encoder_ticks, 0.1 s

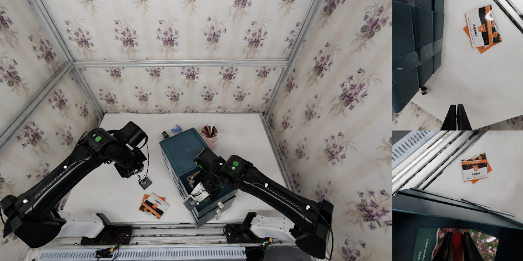R joints 51 67 65 -66 -17 -83, 112 -76 198, 0 47 -88, 66 66 36, 13. L joints -40 78 88 -87 1 102, 190 143 247, 18 -14 -97, -61 76 -23, 0. Camera -140 -69 866, 65 -1 -76, -1 -100 0
2631,2810,2788,1296,1857,1104,13,1597,2933,3054,1056,2054,3206,0

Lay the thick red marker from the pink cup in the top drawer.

2634,2798,2768,1283,1835,1104,26,1597,2933,3054,1056,2054,3206,0
